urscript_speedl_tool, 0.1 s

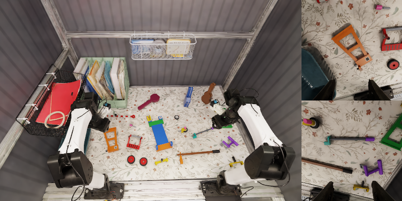R 384 717 401, -3 99 12, 93 -1 36, 57. L -267 716 380, 4 99 12, 94 1 -34, 50. Camera 894, 0 78 63, 100 0 0

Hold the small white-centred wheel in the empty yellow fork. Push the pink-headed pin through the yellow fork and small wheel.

speedl(in_tool([0.094, 0.000, 0.028, -0.05, -0.11, -0.71]), a=5) # right
rq_move(95) # right
speedl(in_tool([0.067, 0.003, 0.044, -0.06, -0.01, 0.70]), a=5) # left
rq_move(157) # left
